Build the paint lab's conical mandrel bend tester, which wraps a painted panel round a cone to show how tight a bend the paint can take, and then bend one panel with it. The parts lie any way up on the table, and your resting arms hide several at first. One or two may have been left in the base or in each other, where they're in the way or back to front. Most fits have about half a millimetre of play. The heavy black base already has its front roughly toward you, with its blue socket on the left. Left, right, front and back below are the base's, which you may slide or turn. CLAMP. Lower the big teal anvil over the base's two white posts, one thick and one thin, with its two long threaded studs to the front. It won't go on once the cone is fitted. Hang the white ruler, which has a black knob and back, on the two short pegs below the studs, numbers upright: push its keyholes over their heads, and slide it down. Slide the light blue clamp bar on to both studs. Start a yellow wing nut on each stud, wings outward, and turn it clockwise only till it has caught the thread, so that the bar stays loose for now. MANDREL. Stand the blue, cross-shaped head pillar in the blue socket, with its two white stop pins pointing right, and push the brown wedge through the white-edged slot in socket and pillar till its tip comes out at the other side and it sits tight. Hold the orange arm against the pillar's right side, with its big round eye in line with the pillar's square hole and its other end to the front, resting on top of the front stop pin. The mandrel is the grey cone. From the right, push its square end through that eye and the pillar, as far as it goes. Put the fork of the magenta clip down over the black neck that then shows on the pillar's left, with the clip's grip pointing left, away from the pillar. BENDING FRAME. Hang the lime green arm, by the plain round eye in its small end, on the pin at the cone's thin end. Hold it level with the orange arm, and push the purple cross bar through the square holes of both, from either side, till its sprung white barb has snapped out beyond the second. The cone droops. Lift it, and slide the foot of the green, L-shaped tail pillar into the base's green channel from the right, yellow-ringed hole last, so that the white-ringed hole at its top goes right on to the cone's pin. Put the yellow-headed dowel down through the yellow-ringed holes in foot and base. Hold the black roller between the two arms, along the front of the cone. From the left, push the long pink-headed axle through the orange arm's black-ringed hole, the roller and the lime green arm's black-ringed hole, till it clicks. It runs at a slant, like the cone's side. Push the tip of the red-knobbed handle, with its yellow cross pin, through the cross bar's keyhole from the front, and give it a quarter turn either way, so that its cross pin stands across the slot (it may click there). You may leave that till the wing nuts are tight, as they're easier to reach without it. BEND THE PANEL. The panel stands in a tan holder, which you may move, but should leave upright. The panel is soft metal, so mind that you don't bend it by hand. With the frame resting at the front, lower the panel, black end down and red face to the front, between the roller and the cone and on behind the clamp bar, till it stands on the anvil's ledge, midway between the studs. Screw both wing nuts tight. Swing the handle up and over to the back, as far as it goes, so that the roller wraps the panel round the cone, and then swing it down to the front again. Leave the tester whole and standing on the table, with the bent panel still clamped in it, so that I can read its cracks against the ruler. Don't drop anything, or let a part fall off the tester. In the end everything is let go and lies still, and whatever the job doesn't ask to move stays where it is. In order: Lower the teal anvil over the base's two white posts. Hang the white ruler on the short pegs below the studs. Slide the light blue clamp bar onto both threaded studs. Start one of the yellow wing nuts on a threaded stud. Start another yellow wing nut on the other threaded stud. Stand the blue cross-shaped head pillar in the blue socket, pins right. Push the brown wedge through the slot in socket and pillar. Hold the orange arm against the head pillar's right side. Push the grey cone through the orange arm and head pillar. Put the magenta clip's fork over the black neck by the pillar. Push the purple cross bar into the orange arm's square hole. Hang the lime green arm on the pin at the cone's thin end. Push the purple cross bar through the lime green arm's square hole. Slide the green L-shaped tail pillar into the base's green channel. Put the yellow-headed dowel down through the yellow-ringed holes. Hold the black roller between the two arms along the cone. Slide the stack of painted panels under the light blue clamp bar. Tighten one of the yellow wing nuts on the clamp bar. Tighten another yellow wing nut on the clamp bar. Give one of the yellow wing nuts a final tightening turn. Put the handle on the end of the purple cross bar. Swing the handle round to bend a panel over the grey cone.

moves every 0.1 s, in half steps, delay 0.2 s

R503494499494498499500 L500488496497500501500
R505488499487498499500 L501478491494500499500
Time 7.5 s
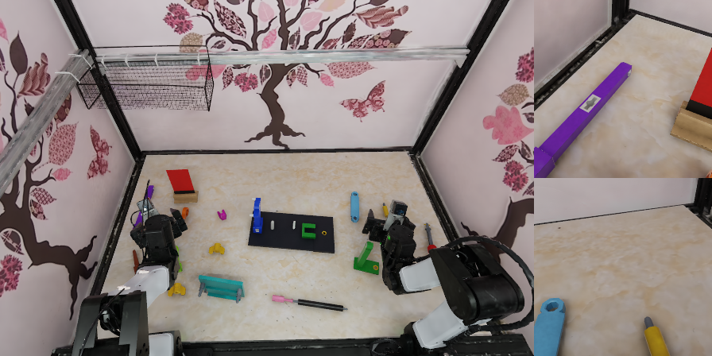C551 R594701378524526594597504474090 L415692372456536582587493550090

R508468495487498499500 L501462487491502499500
R508452498487496499500 L505444489494502499500
R513440494484498500500 L516434493489508495500
R520434491478500498500 L529438492481514493500
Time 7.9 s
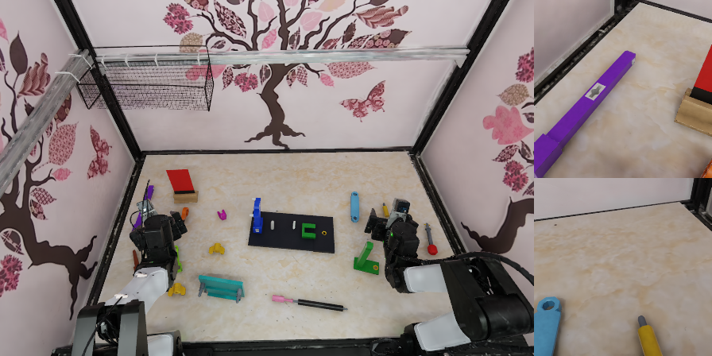C551 R595697377524529593597503474090 L415691370456540580587495550090

R516440493469506512500 L538438483471518489500
R512454496460512523500 L544438473466522486500
R505480489453516530500 L551440459463522487500
R505496477452518536500 L553444448462522486500
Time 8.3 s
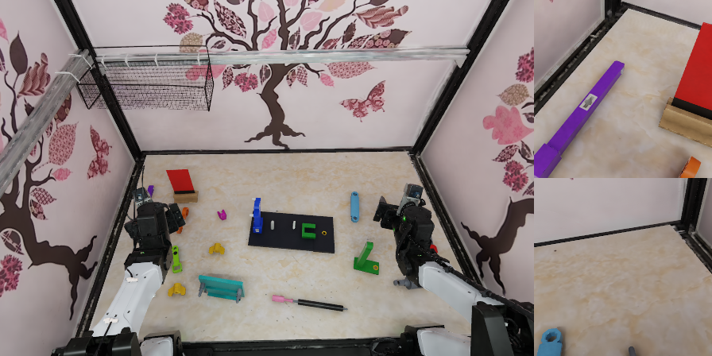C551 R598681378525532591596504472090 L417679369461547580589495546090

R504508470460516532500 L546464448465520488500
R505508465462518528500 L541464441467518489500
R504504463464520525500 L539462432470516488500
R506496466468520522500 L537454436473516491500
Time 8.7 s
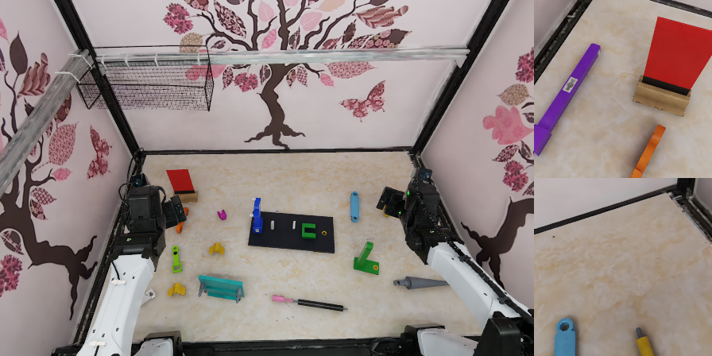C551 R598676378525551582593512465090 L423668365472560575592495538090

R506488459469522521500 L536444430477514491500
R508486449467522520500 L535448423477514491500
R509486447468522518500 L531456425479514492500
R509476435465524516500 L532452414479514492500
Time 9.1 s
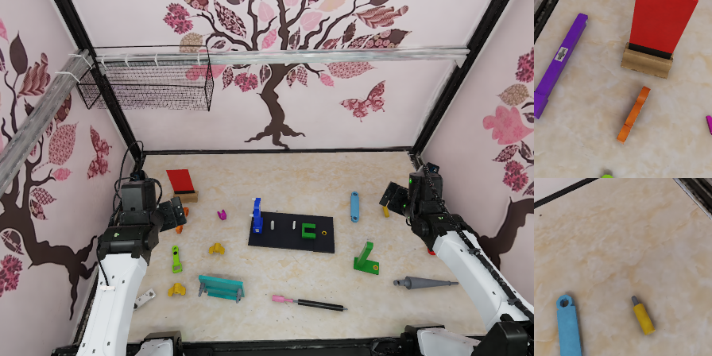C551 R598672374525564573588516455090 L428661358480569569594495533090

R508470421462526517500 L533448403477514491500
R510456410460526515500 L532442398479514492500
R511448401464526513500 L529440396483514494500
R512458404466522510500 L522458406484512495500
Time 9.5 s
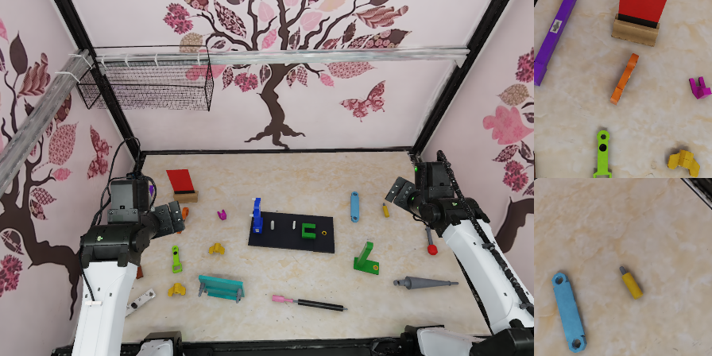C551 R598665367525575561582518445090 L432652347486575564596493529090

R512476411468520506500 L520474421484512495500
R511488425472516504500 L515486437485510498500
R510492438475514503500 L513488452488508497500
R509494454481510500500 L510490464491506499500
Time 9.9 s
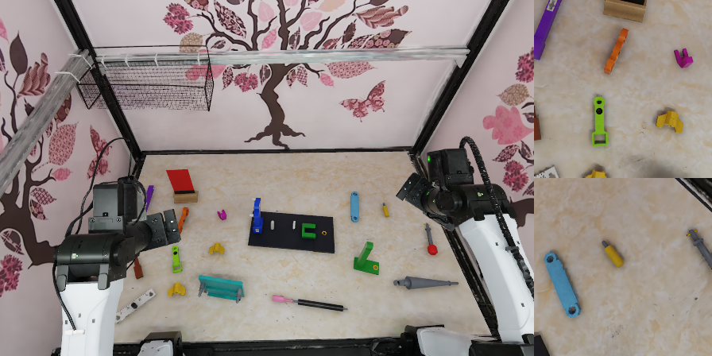C551 R599655357525582551576517437090 L435645335491579561596492525090

R508494460486510501500 L509490470494506499500
R509496463488508500500 L507490474496506500500
R508492467491508499500 L506488475496504500500
R507490469491508499500 L505488477
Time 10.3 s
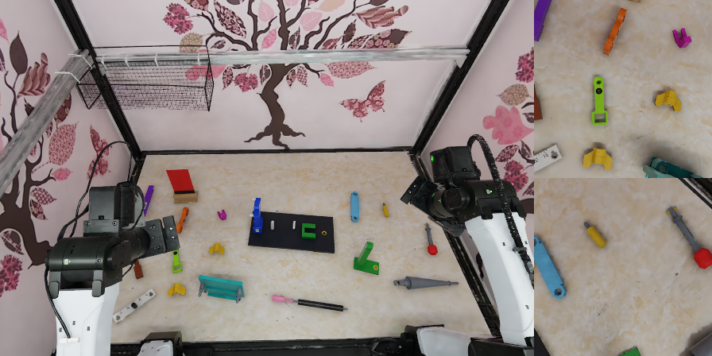C551 R599653352525586545573513433090 L436644331493581558597492524090

R509488470493508500500 L505488477
R509488470493508500500 L505490477498504499500
R508492472492506498500 L504488479
R506494478494506499500 L503488483
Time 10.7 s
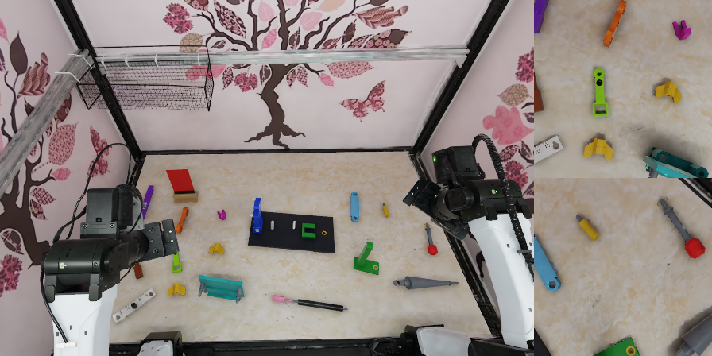C551 R599652349525587542572512432090 L436643328493582556597492524090

R506496483494506499500 L505490489
R506496487497504498500 L504490490
R506498490 L502490492
R506498490 L501492494
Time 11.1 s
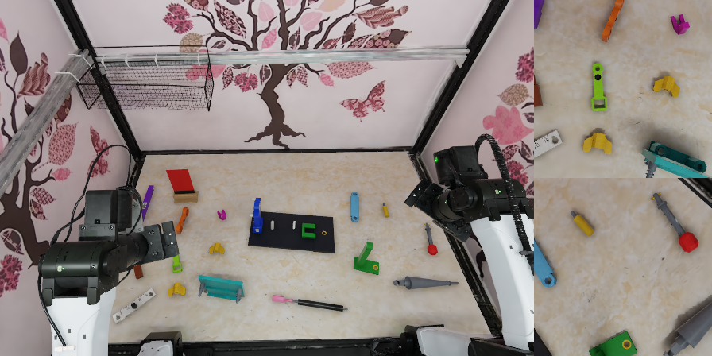C551 R599651347525588541571512431090 L436643327494583556597491523090

R506498490 L500496496
R506498490
R504498493
R505498496
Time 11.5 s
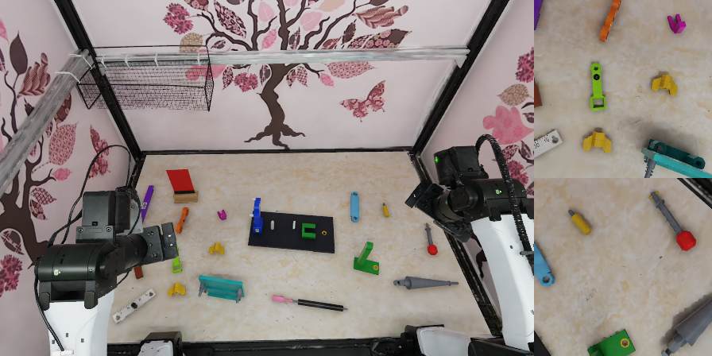C551 R599651346526588540571511430090 L437642326495583556597491521090

hold
hold
hold
L505514508492514505500
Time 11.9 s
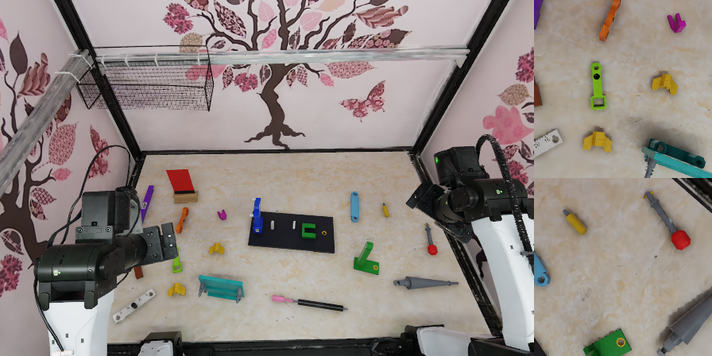C551 R600651346527588539570510429090 L437642326495583556597492521090

L509528515486526508500
L515538518484538511500
L518546520481544512500
L520550517481550512500
L523548516483554513500
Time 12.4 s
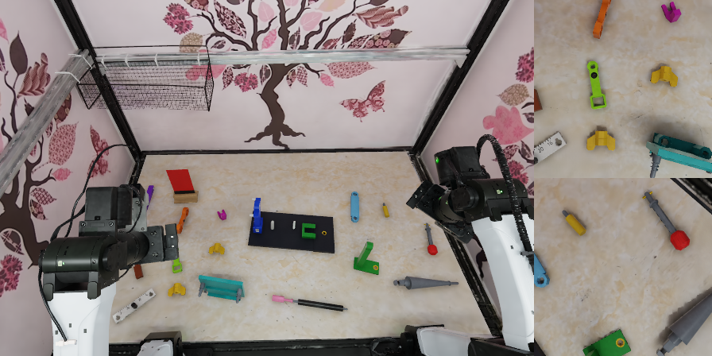C551 R600651346527588539570510429090 L438644328498585553599496510090

L523550516484556511460
L524550515487556511460
L527550514488558509476
L528548512489560507500
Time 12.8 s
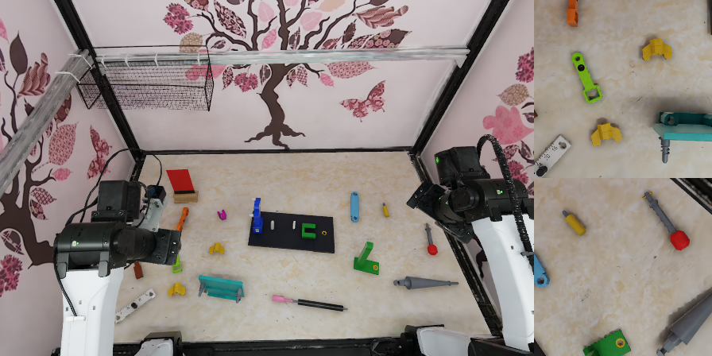C551 R600651346527588539570510429090 L441650330504589544599502486061

L529548511490562505500
L528548508489562503500
L529550506490562501500
L531550503491562499500
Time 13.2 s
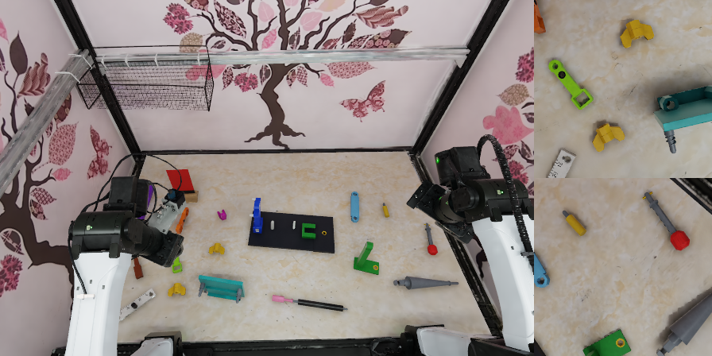C551 R600651346527588539570510429090 L444656332510592537593504463048

L532550501492560498500
L532548498493560496500
L533548496491560495500
L534548495493560493500
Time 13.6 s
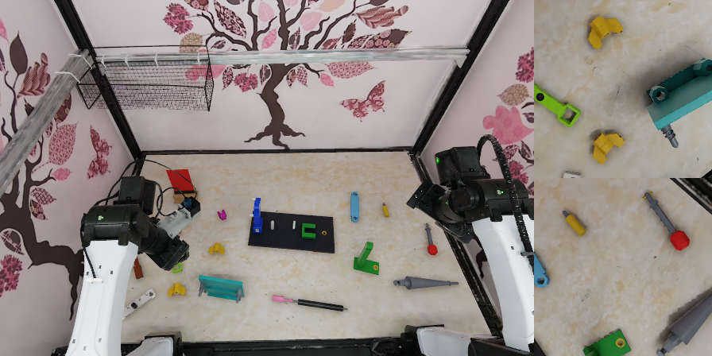C551 R600651346527588539570510429090 L448663332519594528576504435048

L533548492494560491500
L533546488493560489500
L534546486494560487500
L535546484495560485500
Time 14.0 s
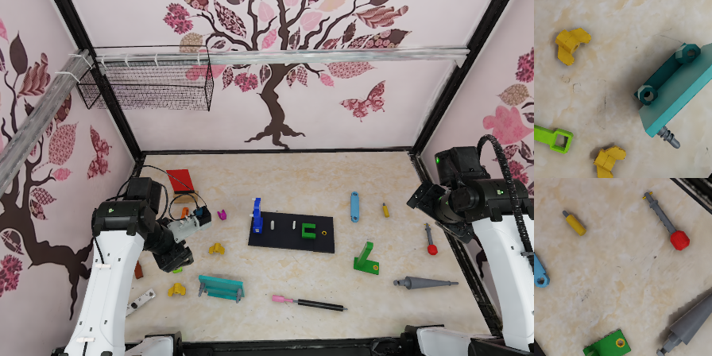C551 R600651346527588539570510429090 L451669332527594520556502417048

L538546481496558484500
L536544480496558484500
L537542478497558482500
L536540475496558479500
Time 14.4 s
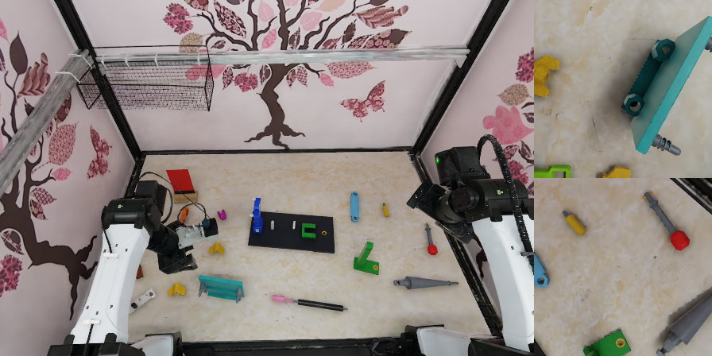C551 R600651346527588539570510429090 L454674332535593511531500405048

L538540472497556477500
L538540469497554475500
L534536467495542478500
L531530468494532480500
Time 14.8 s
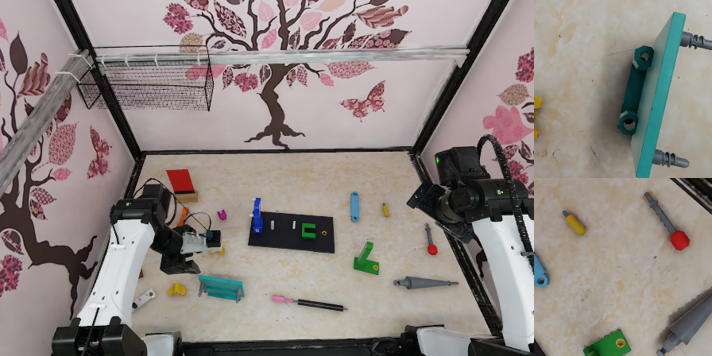C551 R600651346527588539570510429090 L457679331542591503505501400048

L528528470492522483500
L525526471489514487500
L525526471487510490500
L524522472486508492500
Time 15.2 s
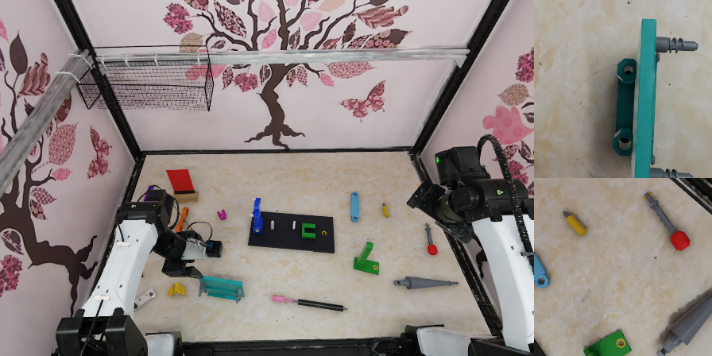C551 R600651346527588539570510429090 L459683329547588499490504401048

L525522475486506492500
L526522476486502492500
L527524474486502492500
L525518475486500492500
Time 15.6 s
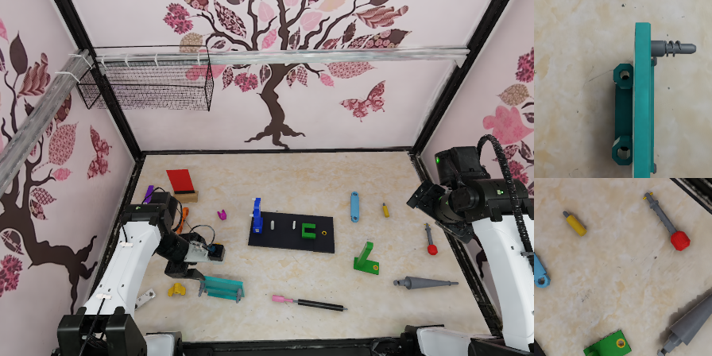C551 R600651346527588539570510429090 L460685329547588498487504401048

L519512476486498492500
L516508477486498492500
L516508474485498493500
L515508472485498493500
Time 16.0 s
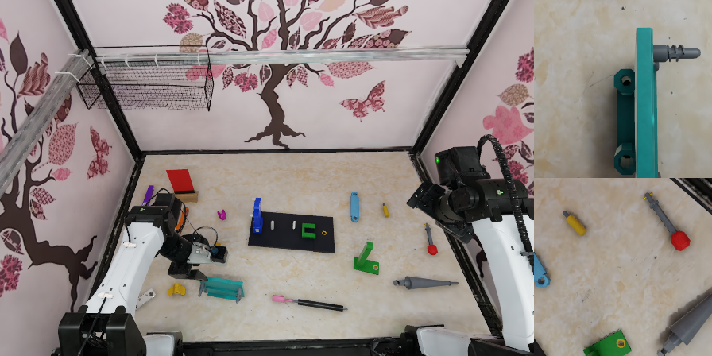C551 R600651346527588539570510429090 L461687329548588498485505401048

L515508472485498493500
L513506475487498494500
L509502482490500496500
L506500487492500498500
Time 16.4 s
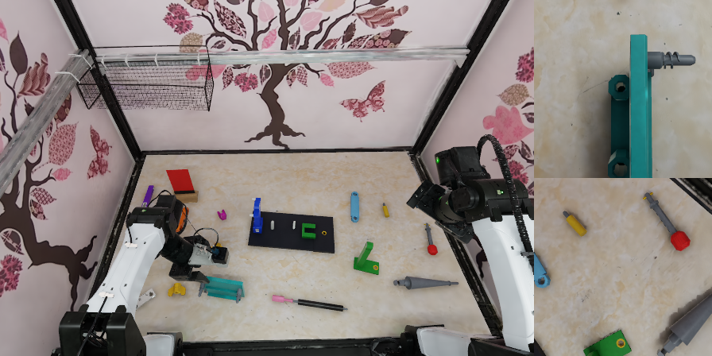C551 R600651346527588539570510429090 L463688327549587495486503401048

L501500491
L499502495
hold
hold
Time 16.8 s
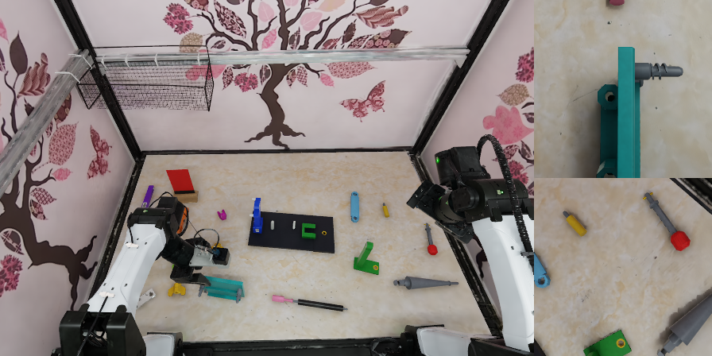C551 R600651346527588539570510429090 L463687326550586493486500401048

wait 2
L505518510504496500500
L515534518506492501500
L521544515506494501500
L523538516509496501500
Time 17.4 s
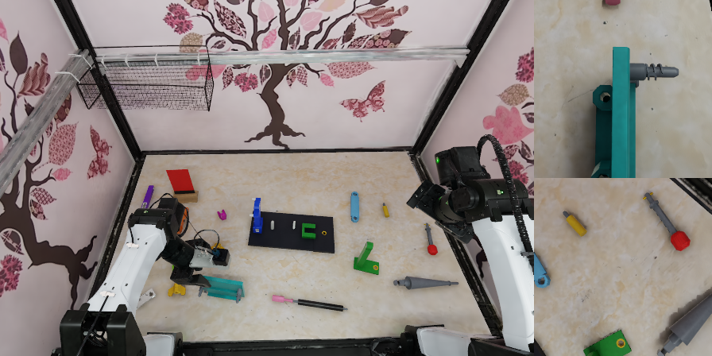C551 R600651346527588539570510429090 L464689325550586491487498401048

L519530514510498499500
L513516517510498499500
L513512517510498499500
L512510514510500499500
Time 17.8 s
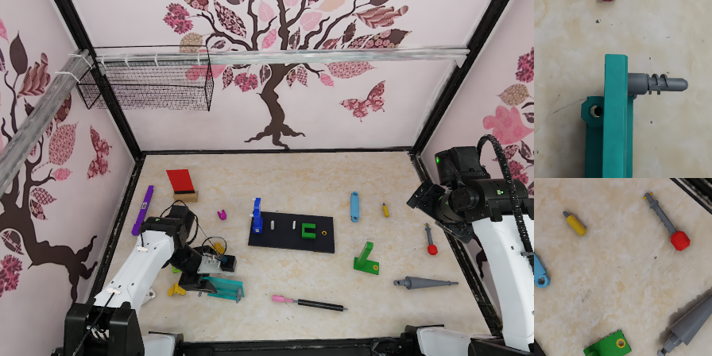C551 R600651346527588539570510429090 L467696324550586490487496401048

L513512510508500498500
L511512509507500500500
L509506512508500498500
L510506511508500498500
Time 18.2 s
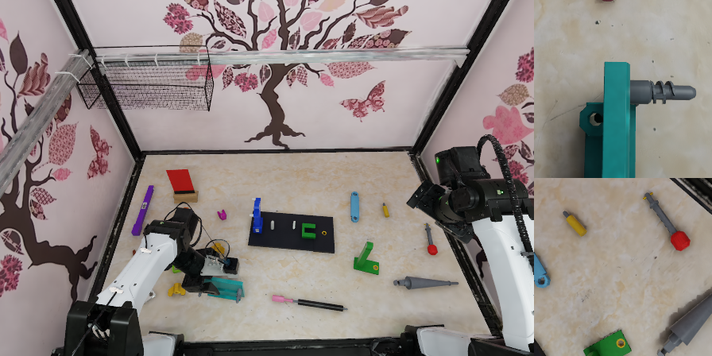C551 R600651346527588539570510429090 L468699324550586490487496401048

L510508511508500498500
L511508509507502500500
L507502511508500498500
L505498515508500498500
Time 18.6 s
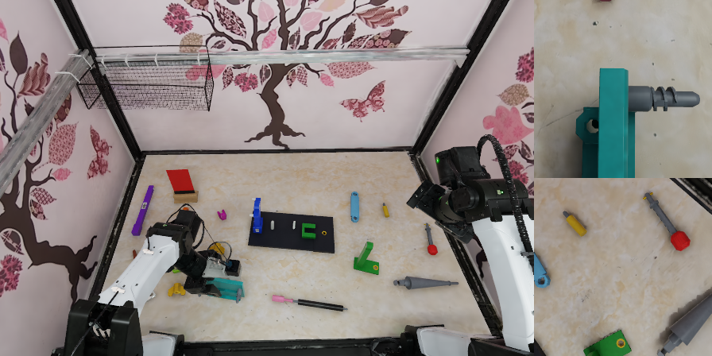C551 R600651346527588539570510429090 L469700323549586490487496401048

L503498514507500500500
L503498511507500500500
L503498511507500500500
L503498511505500499500
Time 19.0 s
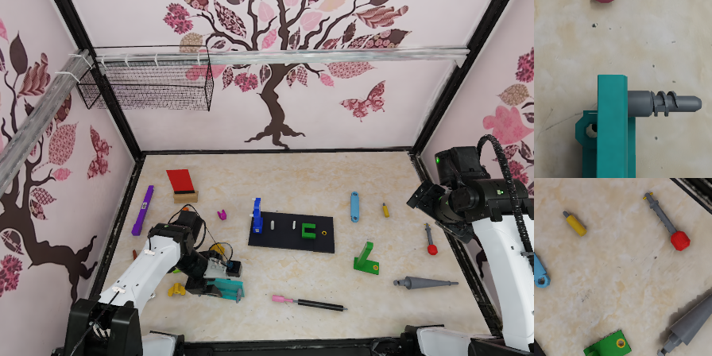C551 R600651346527588539570510429090 L470701323550586490486497401048

L502498508
L501498505
hold
L500498500500500500460
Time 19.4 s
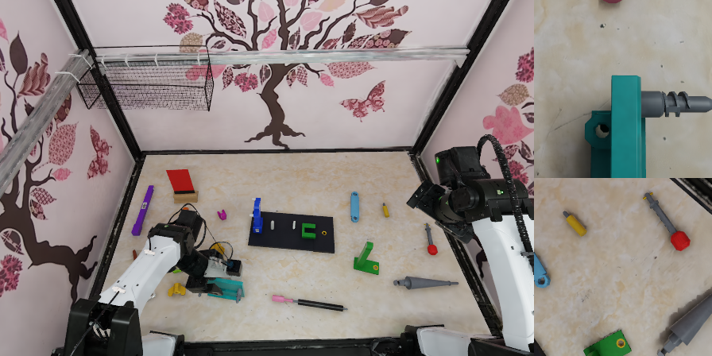C551 R600651346527588539570510429090 L470701325550586492486499401048

L500498500500500500460
L500498500500500500473
L500498500500500500491
L500498500500500500491
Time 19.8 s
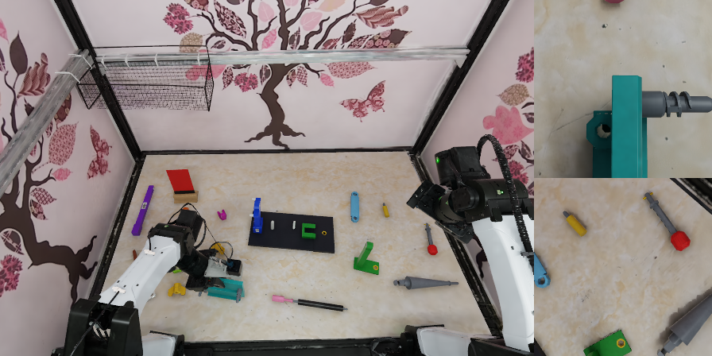C551 R600651346527588539570510429090 L470701325550586492486499401010

L500498500500500500491
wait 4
L501476498
L499454497497500501491
L508436514495486504491
L517430534495470509491
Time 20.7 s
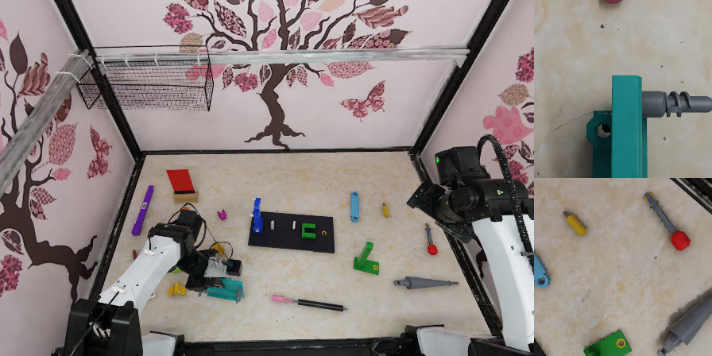C551 R600651346527588539570510429090 L470700324550586492486499401010

R493502519509506501500 L536438541495468509491
R486506538516510500500 L547448543495470509491
R481512554522516502500 L553454544494472506491
R468518560526516504500 L557462553497476505491
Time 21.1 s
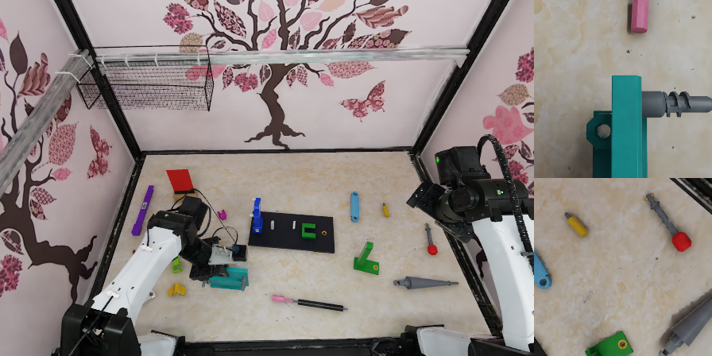C551 R600650347527587541570512429090 L475689329549587496495498400010

R462518566528518503500 L559464561502482504491
R456516569530516504500 L561466565505486503491
R469512554526516504500 L543476557508490502491
R462516552525514506500 L545480560510490499491
